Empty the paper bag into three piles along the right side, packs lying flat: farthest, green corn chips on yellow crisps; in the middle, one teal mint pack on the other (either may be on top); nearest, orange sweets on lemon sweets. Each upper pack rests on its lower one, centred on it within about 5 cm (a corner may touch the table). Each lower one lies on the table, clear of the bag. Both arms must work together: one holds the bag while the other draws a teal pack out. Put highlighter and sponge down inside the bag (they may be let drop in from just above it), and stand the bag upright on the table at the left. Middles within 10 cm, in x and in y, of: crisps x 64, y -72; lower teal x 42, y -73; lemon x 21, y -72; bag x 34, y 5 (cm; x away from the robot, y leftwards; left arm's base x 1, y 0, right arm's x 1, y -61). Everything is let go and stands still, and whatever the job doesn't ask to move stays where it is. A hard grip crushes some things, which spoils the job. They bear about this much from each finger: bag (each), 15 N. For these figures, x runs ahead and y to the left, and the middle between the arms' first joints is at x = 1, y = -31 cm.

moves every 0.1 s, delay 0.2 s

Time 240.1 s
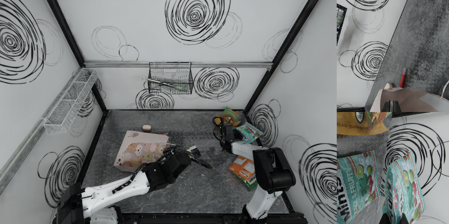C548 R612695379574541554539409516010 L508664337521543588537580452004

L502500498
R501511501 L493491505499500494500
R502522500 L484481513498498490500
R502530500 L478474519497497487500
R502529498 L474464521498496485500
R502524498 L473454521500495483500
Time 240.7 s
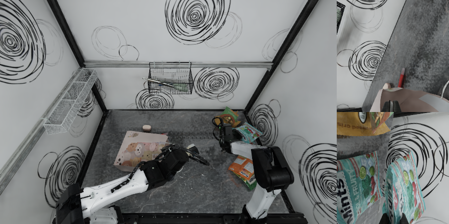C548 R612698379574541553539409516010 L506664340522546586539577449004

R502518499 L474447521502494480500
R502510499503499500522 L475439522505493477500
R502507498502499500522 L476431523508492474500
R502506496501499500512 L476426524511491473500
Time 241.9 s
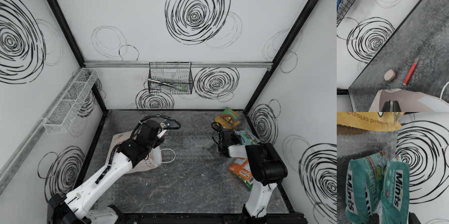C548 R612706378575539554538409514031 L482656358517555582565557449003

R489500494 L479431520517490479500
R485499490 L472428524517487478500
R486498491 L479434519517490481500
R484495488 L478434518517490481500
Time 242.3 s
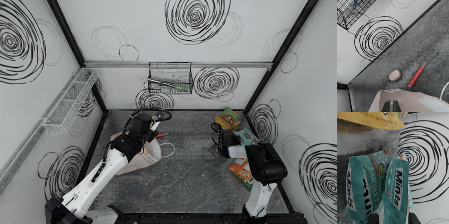C548 R612707377574540554538409516031 L474650363514552584575550456003

R483494486 L478435517518490482500
R479493482 L467434516519486480500
R476491480 L461435512521484479500
R481488482502503501500 L465438508521485481500
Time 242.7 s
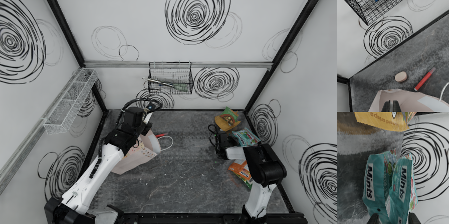C548 R607708375573541555538409517031 L466646368511551586583543464003

R482479481502502500500 L461441503521484482500
R482472479502500499500 L457443499521483482500
R484471481 L461446498521484484500
R487467483501494495500 L458448497521483484500
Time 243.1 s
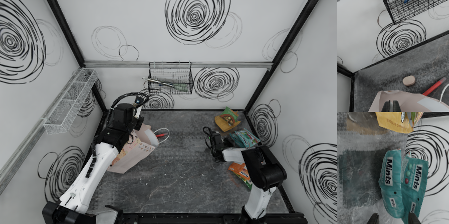C548 R599707371572542556538409519031 L456641371505546589591534478003

R491466486500490493500 L457451497521483485500
R494470488499489492500 L460452497520484486500
R490463494500486492500 L458454495520483486500
R486461498500483492500 L456455495519482486500
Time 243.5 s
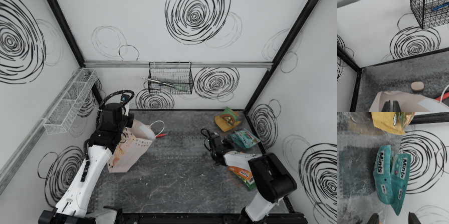C548 R596699366569540560533408522031 L444638371496540592597524494003

R486465498500484493500 L460457494519484488500
R488475501501488496500 L458461488519482488500
R490485503501492498500 L457465482520481488500
R492493502500495499500 L465466483519483490500
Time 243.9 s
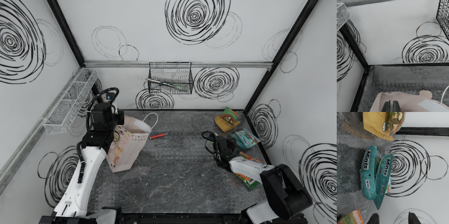C548 R594690364564535569523406526031 L432635371487535593599514509003

R493494501501496500500 L465472478520482491500
R494494500501497501500 L466477473520481492500
R494494500502498501500 L469478473519482493500
R495493500 L466482471518480493500
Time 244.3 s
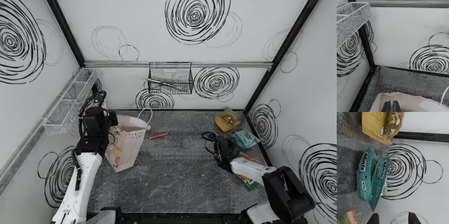C548 R593689364562535570520406528031 L424634367478529593597503522003

R498494500 L464486469518479493500
R500496500 L467487471516481494500
L465490468516479493500
L463492466516478493500
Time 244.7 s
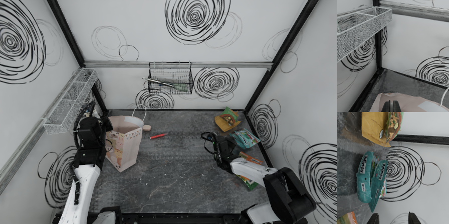C548 R591688364561534572520406527031 L416635359467520592593492535004

L467493469514480494500
L468497465514480494500
L470498464514480494500
L472497466513482496500
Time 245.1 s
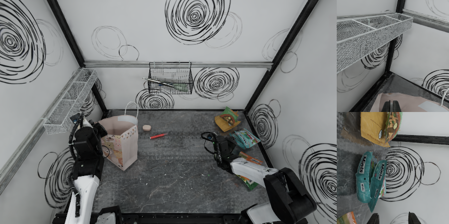C548 R591688364560534572520406527031 L409637351456514589587481546004

L477500469512484496500
L481501472511485498500
L484502473510487498500
L486502475509488499500
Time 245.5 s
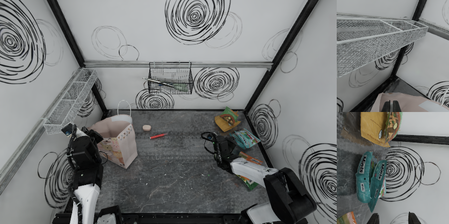C548 R591688364560534572520406527031 L403640344446509584579471554004

L488499480506490499500
L491500483505491500500
L492500485504492500500
L492502485504492500500
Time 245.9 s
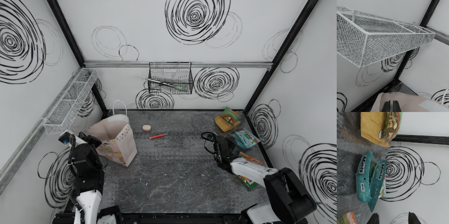C548 R591688364560534572520406527031 L401642340441505581575466557004

L492503485503493500500
L493504486503493500500
L493504486502494500500
L494502488502494501500
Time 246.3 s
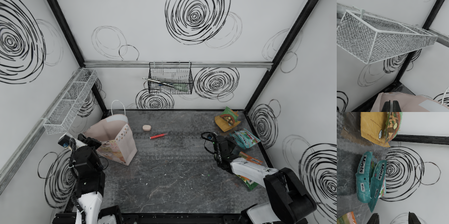C548 R591688364560534572520406527031 L400644338439503579573463558004

L494501490501495501500
L495500491500495501500
L495499491500495501500
L496499491500495501500
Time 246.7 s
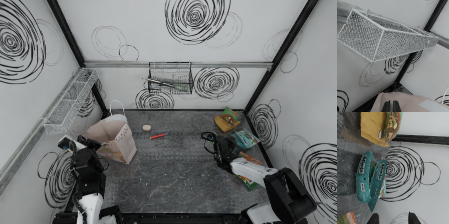C548 R591688364560534572520406527031 L400645337438502579572462558004

L495499491500495501500
L496499491500496501500
L496498493499496501500
L497497494499497501500
L497497496
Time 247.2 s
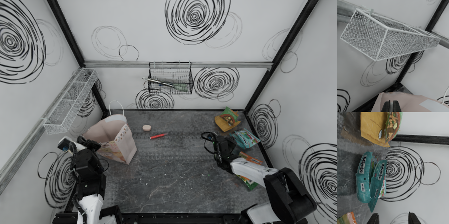C548 R591688364560534572521406527031 L400645336437502578571462559004

L498497497
L498496498
L499496499
L499496499
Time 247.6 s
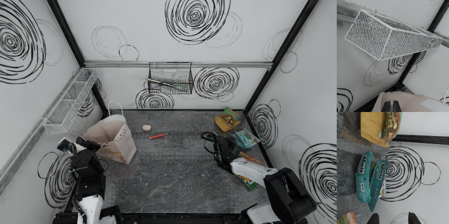C548 R591688364560534572521406527031 L399645335436502577570462560004

L499497499
L500497500
L500497500
L500497500
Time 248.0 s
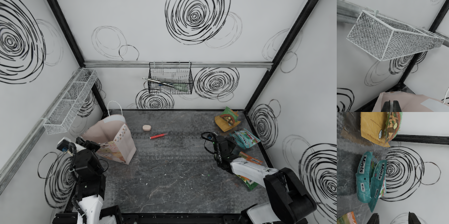C548 R591688364560534572521406527031 L399645335435503576570462561004

L500497500
L500497500
L501498501
hold
hold
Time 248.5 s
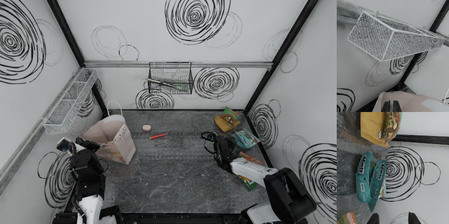C548 R591688364560534572521406527031 L399645335435503576570463561004

L501499501501501500531
L501498501501501500531
L502492502505501499518
L503485503509502499500
L515481494510502499500
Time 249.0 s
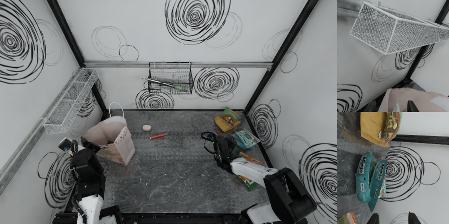C548 R591688364560534572521406527031 L398648334434508575570469565034

L528478486510502499500
L531478484510502498500
L526474474511500498500
L519475467510497497500
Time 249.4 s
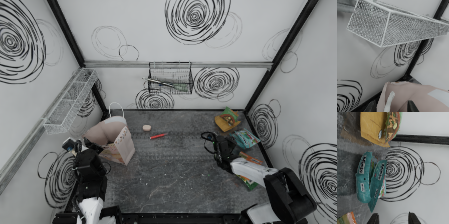C548 R591688364560534572521406527031 L403648333436509576572471563034

L518475465509497496500
L519464483504503499500
L517458501499506502500
L518459517495511505500
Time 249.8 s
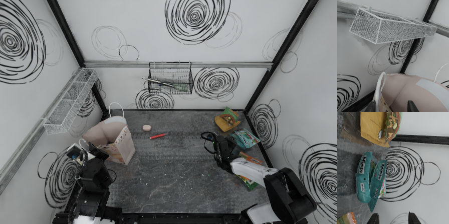C548 R591688364560534572521406527031 L413643324439506579575472560034

L524465527491515507500
L529472531490519508500
L533472533490521507500
L535476534490522507500
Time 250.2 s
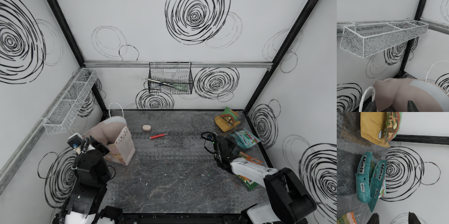C548 R591688364560534572521406527031 L416634328443511581580485559034

L537478534490523507500
L537485534490523506500
L538488534490523505500
L538492534491523505500
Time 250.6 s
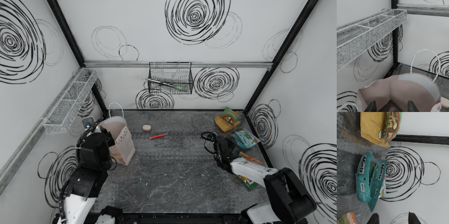C548 R591688364560534572521406527031 L424630339456522587590506544034

L539494534491523504500
L539499533491522503500
L540500533491522503500
L539502531491522502500
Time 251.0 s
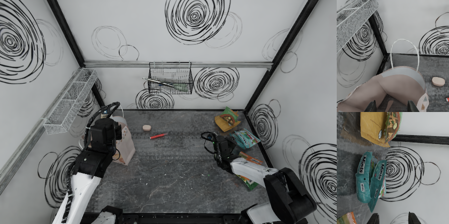C548 R591688364560534572521406527031 L432634350470538588595523523034

L538505531491521501500
L530501523496516499500
L530504522496516498500
L531506522495516497500
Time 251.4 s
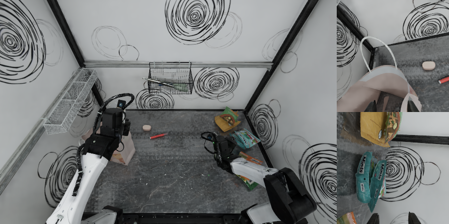C548 R591688364561534572521406527031 L440641359482552583594533499034

L528500522498514496500
L529506523496514496500
L530510523495515497500
L528504523497513496500
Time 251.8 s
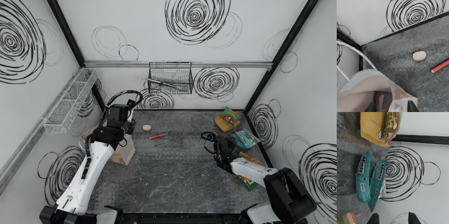C548 R591688364561534572521406527031 L446648364490563577592536482034

L529509524496514496500
L530512524495515496500
L528507522497513496500
L529511522495513496500
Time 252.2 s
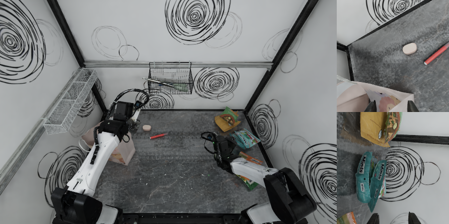C548 R591688364561534572521406527031 L451657369497573569587536466034

L531514523494514496500
L529509522496513496500
L531515521495514496500
L532519520494515497500
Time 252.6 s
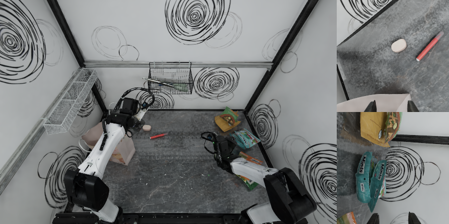C548 R591688364561534572521406527031 L455665374503581559580533450034

L530513520496513496500
L531518521495514496500
L531521520494515497500
L530517520495513496500
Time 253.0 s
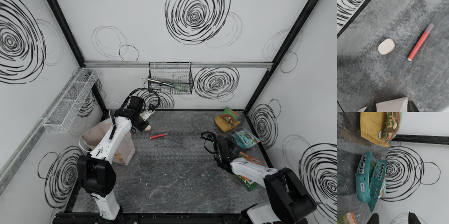C548 R591688364561534572521406527031 L460674378507588547571529436034

L531522519494514497500
L532525517494515497500
L530521516495513497500
L530526515494514497500
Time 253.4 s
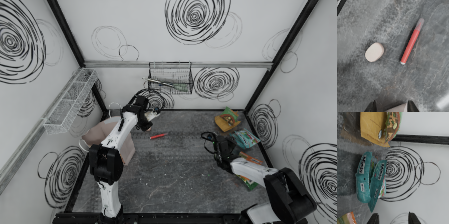C548 R591688364561534572521406527031 L465684383510593536560523424034

L529525514494514497500
L529525514495513497500
L524516510497509496500
L523513507498508496500
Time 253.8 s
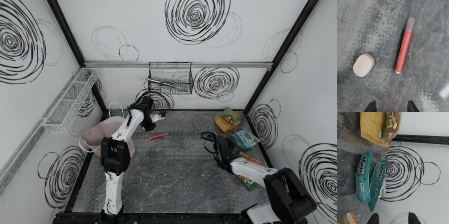C548 R591688364561534572521406527031 L470694387511596526547518414034

L521509507499506496500
L522509510499506496500
L521511509499505496500
L520511507499504495500
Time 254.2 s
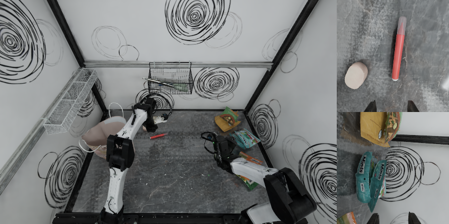C548 R591688364561534572521406527031 L473699388511598519538514408034

L519509505499503495500
L519507507500502495500
L519506508500502495500
L519507507500501495500
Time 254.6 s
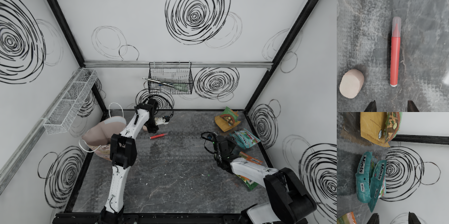C548 R591688364561534572521406527031 L474703388510598515532511406034

L518506506500500495500
L517503505501499494500
L516501506502499494500
L516499507502498494500
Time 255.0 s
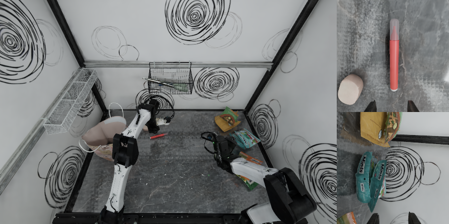C548 R591688364561534572521406527031 L475705389509599513529510405034

L516499507502498494500
L516499507502498494500
L514500505501498494500
L510501505501497495500
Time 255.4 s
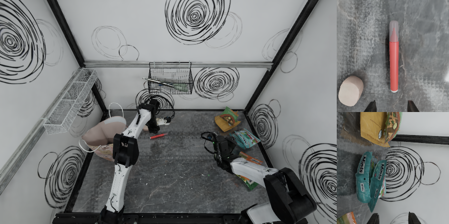C548 R591688364561534572521406527031 L476705389510599513528510404034

L505500504501497497500
L502499504
L500499502
hold
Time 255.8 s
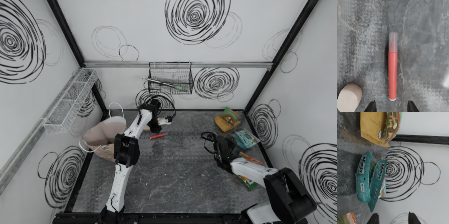C548 R591688364561534572521406527031 L479706390514598514530509405034

hold
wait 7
L500514500
L502527501500502501500
L503534503
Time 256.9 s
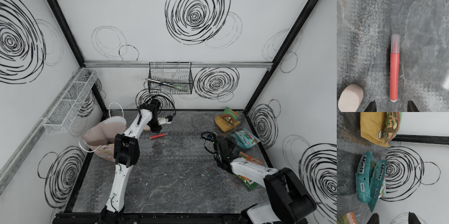C548 R591688364561534572521406527031 L479706390515598515531510405034

L505529507
L505518509504501500500
L505518508503501500500
L504519506
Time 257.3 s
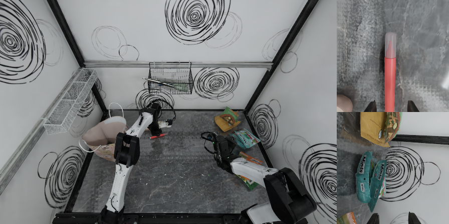C548 R591688364561534572521406527031 L480715390514598513531508405034

L504520506
L503517503
L503515502
L502512501
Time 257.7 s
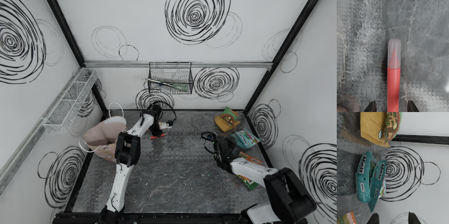C548 R591688364561534572521406527031 L481719392515598515530510405034

L502512502
L502514501
L502516501
L502513500499501501495
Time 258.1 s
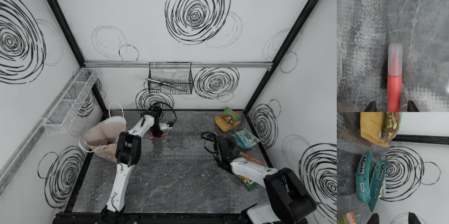C548 R591688364561534572521406527031 L481722392515598515530510405034

L501510500499501501495
L501507499500501501495
L501504500500501501495
L501503500500500501495
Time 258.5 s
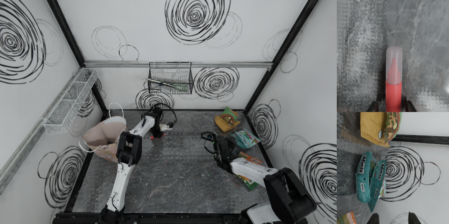C548 R591688364561534572521406527031 L481725392515598514530509405030

L501503500500500501495
L500503500500500501495
L500503501500500501495
L499503501500500500495
